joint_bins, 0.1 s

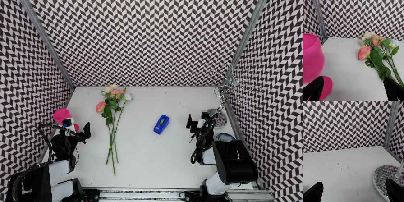R joints 3 89 14 71 7 1, 377 -308 132, 99 -8 -9, -8 -100 -1, 93. L joints 16 68 7 51 14 1, 326 354 127, 98 3 -18, 3 -100 3, 93. Camera -127 -64 869, 64 2 -77, 1 -100 -2

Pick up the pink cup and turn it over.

128 128 128 128 128 128 255 136 125 128 123 134 131 255
